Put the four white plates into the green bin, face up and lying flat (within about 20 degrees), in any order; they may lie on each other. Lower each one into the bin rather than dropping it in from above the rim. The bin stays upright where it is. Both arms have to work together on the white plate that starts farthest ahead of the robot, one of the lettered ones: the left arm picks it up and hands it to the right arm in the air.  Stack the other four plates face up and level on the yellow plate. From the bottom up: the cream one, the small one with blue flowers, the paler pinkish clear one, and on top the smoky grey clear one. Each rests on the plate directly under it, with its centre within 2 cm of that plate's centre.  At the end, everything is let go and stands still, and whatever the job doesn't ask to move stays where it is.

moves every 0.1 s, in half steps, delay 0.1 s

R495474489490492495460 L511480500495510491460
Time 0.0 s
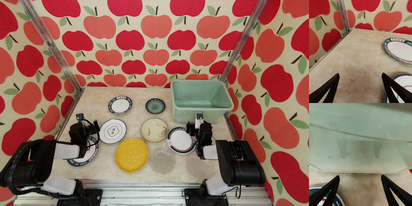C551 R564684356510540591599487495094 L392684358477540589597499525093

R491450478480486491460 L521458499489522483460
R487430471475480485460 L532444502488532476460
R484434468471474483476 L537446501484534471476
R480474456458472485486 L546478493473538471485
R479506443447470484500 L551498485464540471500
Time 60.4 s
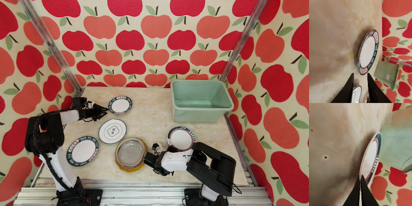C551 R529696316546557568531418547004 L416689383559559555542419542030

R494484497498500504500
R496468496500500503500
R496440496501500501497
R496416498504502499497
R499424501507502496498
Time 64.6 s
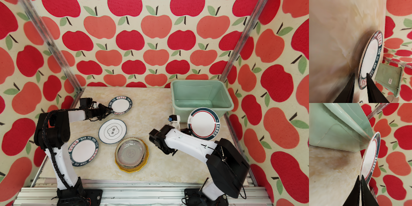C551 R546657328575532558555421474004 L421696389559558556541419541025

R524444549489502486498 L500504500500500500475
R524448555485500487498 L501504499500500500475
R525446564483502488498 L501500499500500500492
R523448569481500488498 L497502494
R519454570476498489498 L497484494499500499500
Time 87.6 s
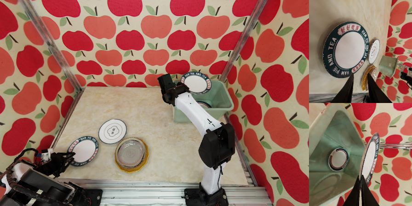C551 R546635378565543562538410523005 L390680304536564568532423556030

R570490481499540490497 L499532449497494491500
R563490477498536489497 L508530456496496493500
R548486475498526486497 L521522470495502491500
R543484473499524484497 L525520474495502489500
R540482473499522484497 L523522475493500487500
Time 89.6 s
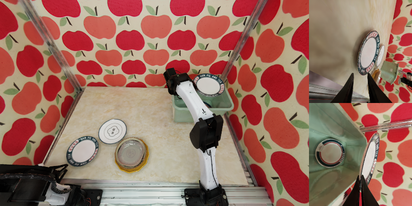C551 R560635379581544539543410511005 L382689292528563572525423558030

R504488499 L506498500
R501496501
R499498501
hold
hold
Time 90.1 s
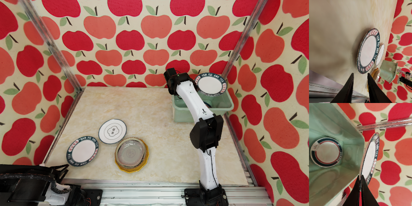C551 R561634378583541538541409510005 L383688292530563572523422559030

R503528506498502510497 L501510510
R508558512497508517497 L502522520
R511582514495510524497 L503530527
R506610519491510531497 L495528530503496506500
R501630521486508535497 L486524532505492509500
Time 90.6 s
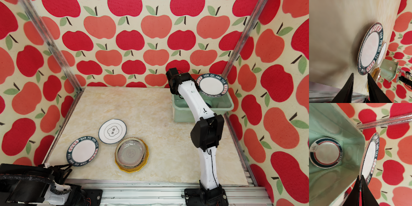C551 R564636379583544536544411507005 L387692294534564569522423560030

R495638521486506538497 L482520533508492509500
R494640520486502538497 L481514532508492509494
R492638518486498538497 L478510529508494509494
R491632517488496536497 L478508526508494509500
R490626518488492536497 L480504519508496509500
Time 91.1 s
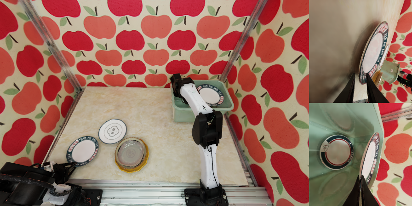C551 R567656380577558528557419511005 L388696298533564570521423560025

R487622518489490538497 L480504513507496510500
R485596517492490532497 L481504509504498510500
R484582515493490528497 L483504508504498510500
R482574516495488527497 L483504508502500511500
R481572512494488525497 L484504507502500511500
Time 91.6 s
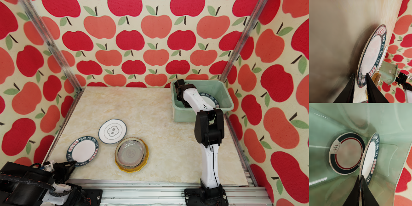C551 R569672381568569526567427517005 L388696299532562572519422559025

R483568508494490525497 L483504505502500511500
R481554506494492522540 L486504502503500509476
R477548505494492520540 L490504501500500506476
R473544501494492520533 L497500500500500500491
R472546496491494520508 L500500497497500500495
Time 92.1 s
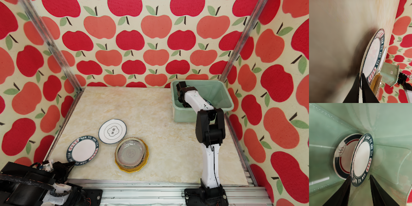C551 R570678382564573526570431520045 L386696300529562573522421558006

R468540492488494519500 L500482497501500499495
R464532490490494518500 L500464497506500497495
R462500492494498511480 L500436497511502495495
R461466493498502504480 L501414499516502491496
R462438497503506497489 L507428502514502489496
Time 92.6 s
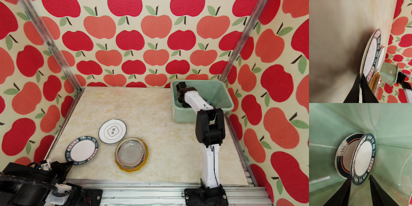C551 R568678381563573526571432520036 L384692300528561574524421556005

R466428496507506490500 L517446503513502488497
R474442486502508487500 L524464505512500486497
R479452478496506484500 L518470508510498488497
R482448478498504483500 L512472507512498489497
R481454480498502480500 L511472509510496490497
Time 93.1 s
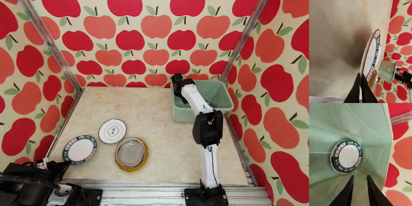C551 R565657383571563532564424509031 L385688299530560574524420555004

R478460477496498479500 L508474509510496490497
R477460478495494480500 L505476509510496493497
R477464478495492483500 L501482507509498495497
R482468481496492487500 L500490506506498497497
R485464481499492490500 L500496503
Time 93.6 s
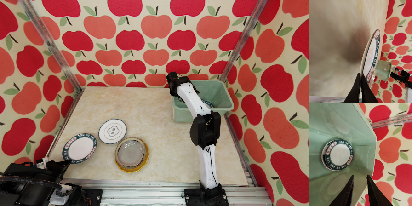C551 R562647381579550535551414508031 L386684300532556577521417552004

R487468480497492491500
R484474482497490494500
R481484488497490497500
R480490491497490497500
R480492494499492499500
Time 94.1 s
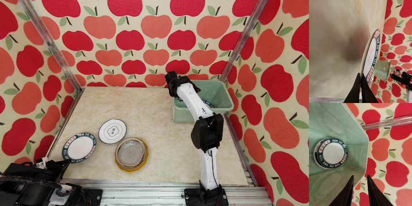C551 R562640379582543538543410508031 L386684300531555577520416551004

R482492495499492499500
R482492495499492499500
R483496494497492500500
R485500495497492503500
R484506498497494506500
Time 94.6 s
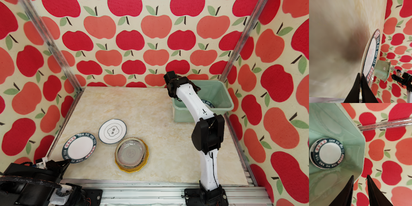C551 R561637378583538540539408508031 L386684300531555577520416551004

R484508498497494506500
R484510498496494507500
R484510498497494508500
R484510498497494508500
R489510500497496508500
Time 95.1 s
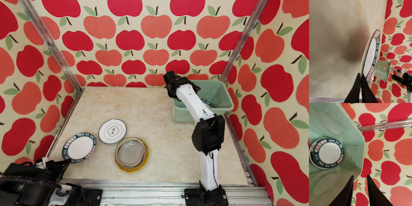C551 R560636378583538540538408509031 L386684300532555577520416551004

R493510501498498507500
R496510501497498506500
R497506500
R499504501
hold
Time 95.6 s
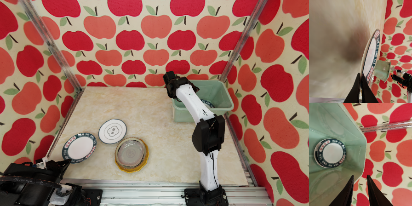C551 R559637378581541541540409510031 L386684300531555577520417551004

hold
hold
hold
R483498491500490500520 L517494515500508500497
R467498482497480500520 L533486532501514501497
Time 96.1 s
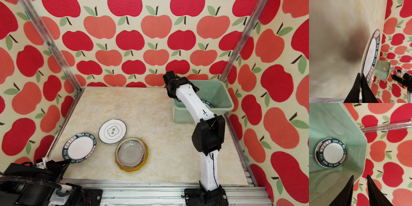C551 R559638378581542542541409511035 L386684300531555577520417551004

R450498473497470500511 L545478545503518503497
R440488477503464503500 L546472552504516502497
R440488482504464504500 L541470555507512499497
R441492487504464504500 L539468559507512496497
R441498490503464503500 L536466562510510496497
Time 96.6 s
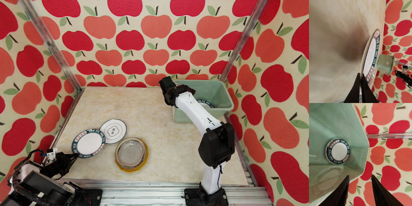C551 R550637370572543554538410522050 L396681308541557571531418548004

R440504488501464501500 L536462565510510496497
R438502487501464501500 L536460568511510498497
R438500487503464503500 L536460570513512499497
R437498485503462503500 L534458572514512500497
R437500485503462503500 L530456573514510503497
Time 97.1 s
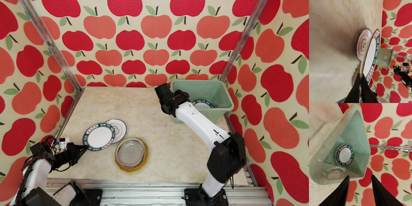C551 R539637365558545568532411532050 L409677316554555564534417544004

R437502485501462504500 L529454577515510508497
R435504484501462504500 L526450583517510509497
R435506484503464503500 L524446587520510509497
R434508482501462501500 L525444589521510511497
R434510482503462503500 L528444589522510509497
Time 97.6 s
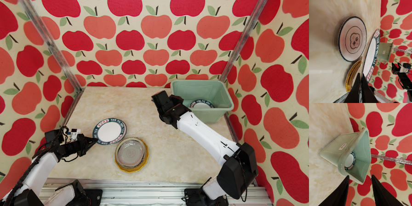C551 R530638359542547578525412540050 L419674324563554556535416541004

R435512484503462503500 L532444590525512509497
R435512484503464503500 L535442590525512509497
R433512484503462503500 L537442589525514509497
R431512482503462503500 L540438589527514508497
R433512481504462504500 L541440588527514505497
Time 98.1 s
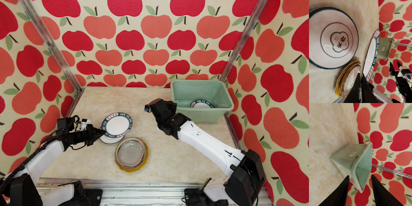C551 R518641353522549584513413547050 L430670335570554547540416536004

R433512481504462504500 L544442585527514505497
R433512481504462504500 L547442585525516504497
R433512481504462504500 L548440584525516504497
R431510479504462504500 L550440582527518502497
R431510479504462504500 L553444574524520502497
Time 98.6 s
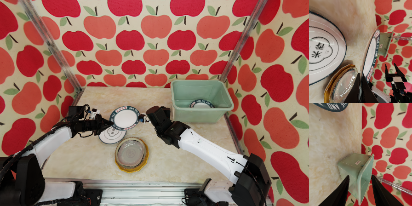C551 R507645347503551586501414551050 L440665345576553539544415529004

R430510478505462506500 L554450567518520502497
R430510478505462506500 L559454560516524499497
R431510477505462506500 L559454554514526498497
R448502486505472506500 L543460540516520499497
R449500487505472506500 L541460535516520496497
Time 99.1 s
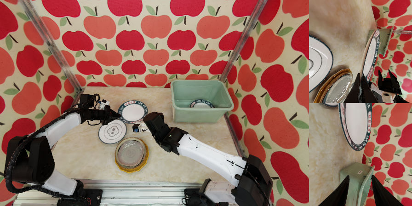C551 R498649342487552584490415551050 L449662354580553529547415525004

R454500489507474507500 L541460530516520496497
R454502486505474506500 L544460535517522495497
R462500489505480506500 L536462529517518495497
R472494496507488507500 L530464524517516495497
R480492502507492507500 L529464522517514495497
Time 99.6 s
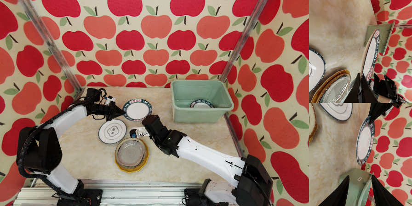C551 R491651339475553581482415550050 L455661358582553520549416522004

R484494504507494507500 L530464524517516495497
R486494502507496507500 L532464525517516495497
R487496504505496506500 L530464524517516495497
R489494502505496506500 L529466522519514494497
R491492503503498506500 L529466519519514494497
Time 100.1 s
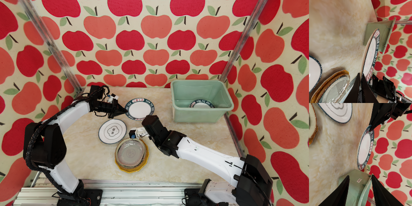C551 R490651339473552581482414549050 L458660360583553515550416519004

R494494503 L525468518519512494497
R499498501 L519468518517510495497
L515468516517508495497
L515468516519506494497
L515468516519506494497
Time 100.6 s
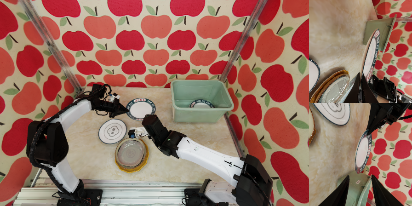C551 R489650339471550581483414547050 L460659360584553513551416518004

L514470517519506494497
L514470517517506495497
L509476516514504495497
L507488510510502496497
L501500504
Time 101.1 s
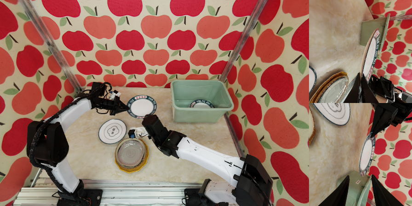C551 R489650339471550581483414547050 L462655362585550514549413511004

L500504500
L499506499
L499508496
L499508496
L499508496
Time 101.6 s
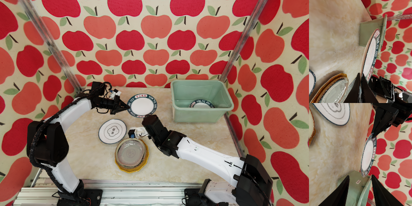C551 R489650339471550581484414547050 L462655363586549515548413509004

L500506497
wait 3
R497508514
R494516525
R489518529
R486518535
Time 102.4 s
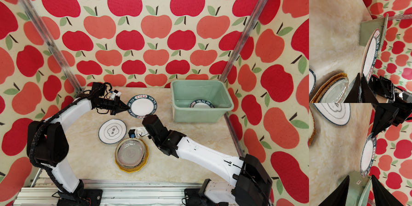C551 R489651340471551581483414549050 L462656363586549514548413510004

R482508533
R481498532506498503500
R482494531507496504500
R484492526507496504500
R484494526507498502490
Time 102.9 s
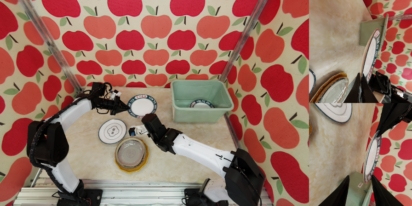C551 R489655344472553580483415550050 L462656363586549514548413510004

R484498526506498500490
R484498526506498500494
R485496522506498500500
R487492518507498502500
R488490517506498503500
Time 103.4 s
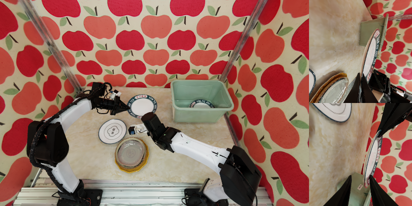C551 R488657346472553580483415550041 L462656363586549514548413510004

R488490514506498503500
R490492512
R490492512
R493492512504498502460
R495494510503500500460
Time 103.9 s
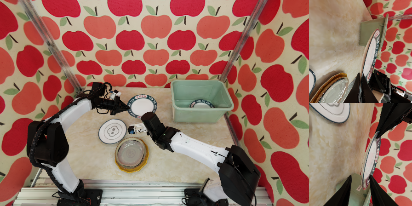C551 R487656347471551581483414549029 L462656363586549514548413510004

R497496506503500500484
hold
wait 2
R494482505504500504497 L496508498497498503517
R493468510511502509497 L493518498494498505517
R490452512515502513497 L487524495491496508523
